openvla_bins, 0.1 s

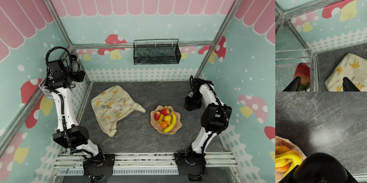R 400 128 879, -7 70 71, 97 22 -12, 60. L -382 -128 734, -3 -39 92, 96 24 13, 64. Camera 903, -1 -63 -77

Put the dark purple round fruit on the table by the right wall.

139 126 132 129 128 127 150 139 131 129 127 132 131 177
